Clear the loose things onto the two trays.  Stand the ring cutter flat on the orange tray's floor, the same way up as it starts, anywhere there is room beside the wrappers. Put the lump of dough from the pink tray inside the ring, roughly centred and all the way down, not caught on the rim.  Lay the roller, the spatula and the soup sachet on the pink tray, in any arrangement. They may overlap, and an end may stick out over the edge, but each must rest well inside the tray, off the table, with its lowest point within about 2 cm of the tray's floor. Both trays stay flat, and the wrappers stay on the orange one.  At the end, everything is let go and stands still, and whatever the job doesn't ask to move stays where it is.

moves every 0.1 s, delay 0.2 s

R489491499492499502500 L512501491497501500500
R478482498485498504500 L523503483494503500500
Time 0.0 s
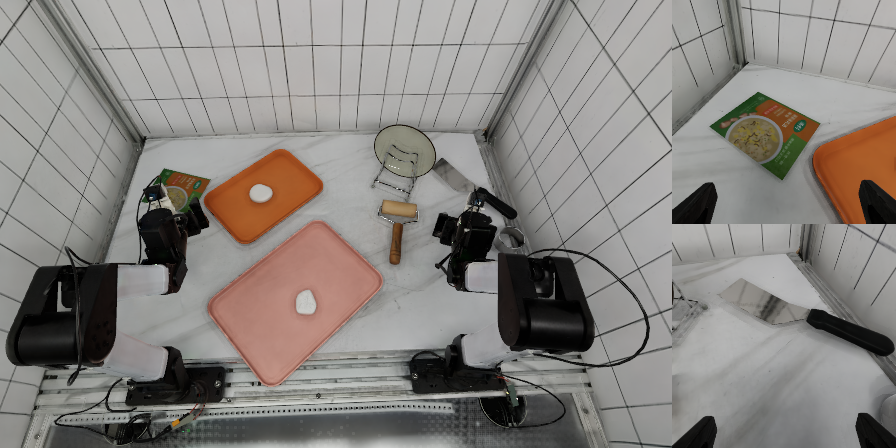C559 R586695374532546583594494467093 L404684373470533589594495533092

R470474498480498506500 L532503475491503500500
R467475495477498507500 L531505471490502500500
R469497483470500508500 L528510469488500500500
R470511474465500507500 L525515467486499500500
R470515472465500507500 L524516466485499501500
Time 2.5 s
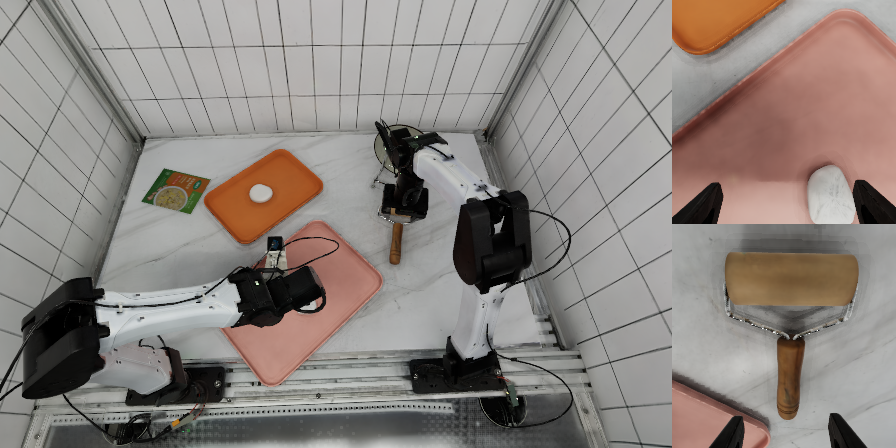C559 R542692368504600500599496486056 L474691325496581558600501505084

L514502482493500503500
L509501487495500502500
L505501489496499503500
L504501490496499503500
L505501490496500503500
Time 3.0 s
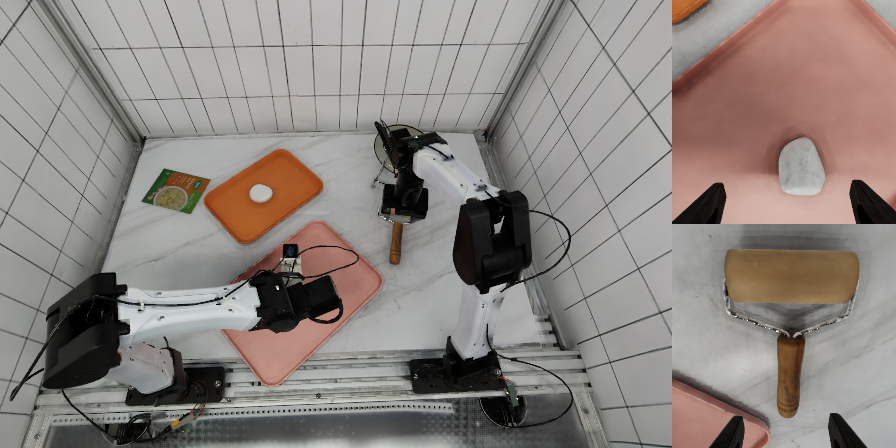C559 R542692368504600499599496486056 L481692319498586552600500504080

L504501491497500503500
L503500492497500503500
L503500492497500503500
L503500492497500503500
L502500493497500503500
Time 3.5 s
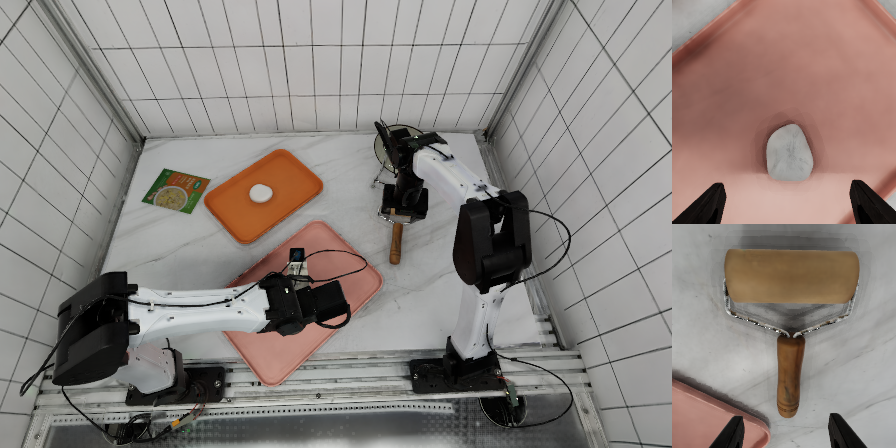C559 R542692368504600499599496486056 L485692317498588548600500503080

L500500494498500503500
L498500496499500503500
L496500498500500503500
L496500498500500504500
L496500499500500504500
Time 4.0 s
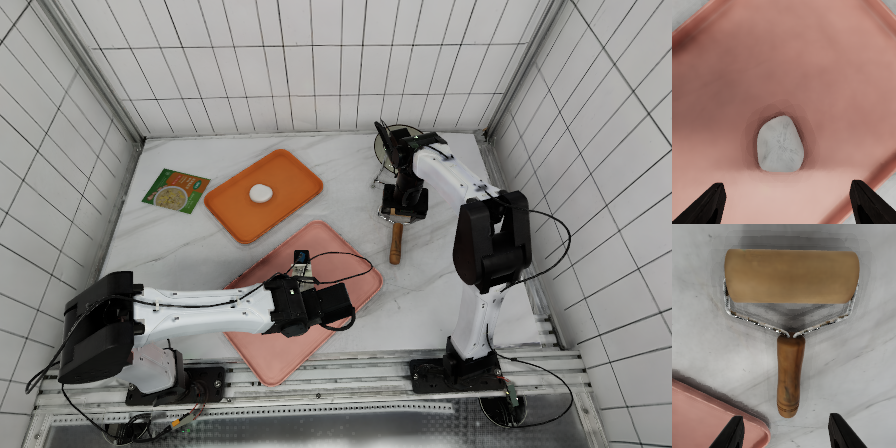C559 R542692368504600499599496486056 L487692315499589546600500502080

L496499499500500504500
L496499499
L497499500
L498499501
L499499501
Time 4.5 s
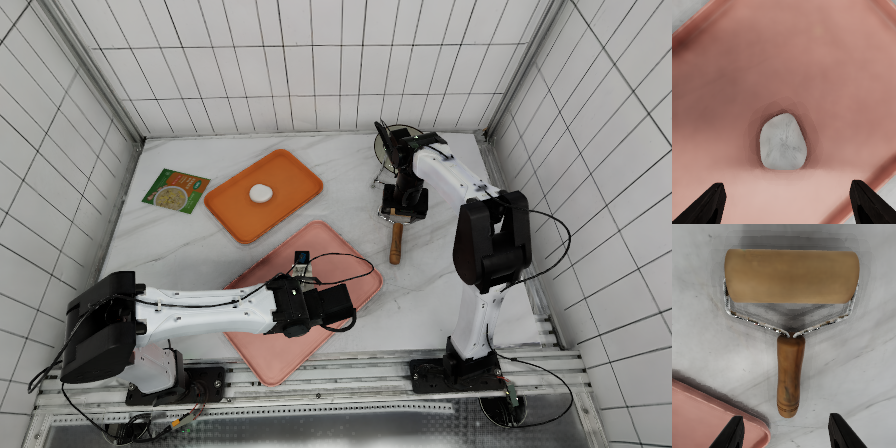C559 R542692368504600499599496486056 L487692314497589546600502502080

hold
hold
hold
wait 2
R501512500 L500509505501498499500
R502524499 L500519507500497499500
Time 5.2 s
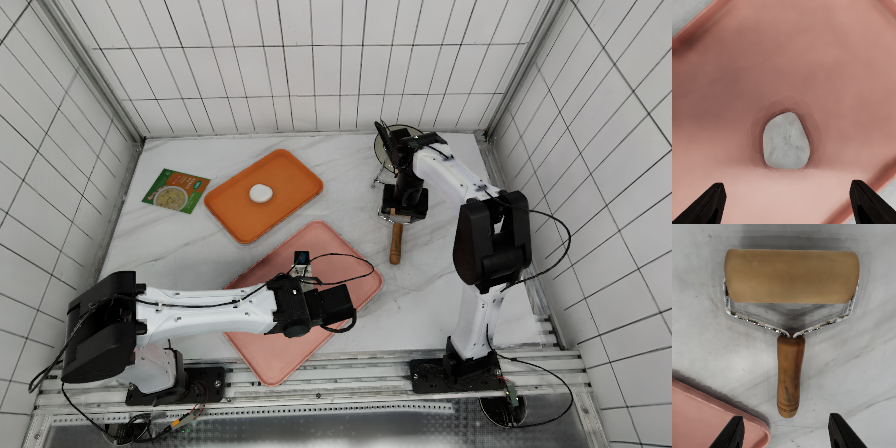C559 R542692368504600499599496486056 L486692314496589545600503502080

R503535498 L499528509500496500500
R503538499 L497532508500496500500
R502529503 L496525508500496499500
R501524505 L498520507501497498495
R501521505 L499518507501497498495
